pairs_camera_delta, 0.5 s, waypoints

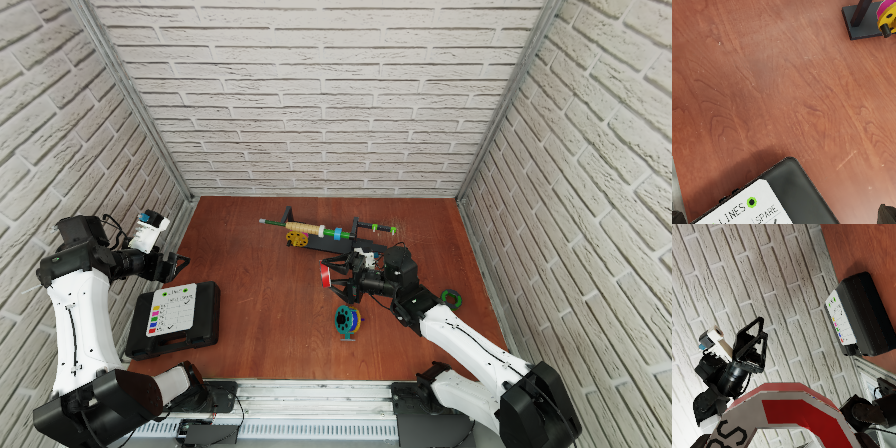R -19 122 702, -94 -12 33, 7 85 52, 66. L -419 80 713, 24 -2 97, 93 28 -22, 92. Camera 881, 0 -63 -78

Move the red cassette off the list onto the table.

R: position x=-63 y=+69 z=+41 rotation rx=+6.1 ry=+29.5 rz=-22.1 grip=-7 | L: position x=+0 y=+0 z=-1 grip=+1
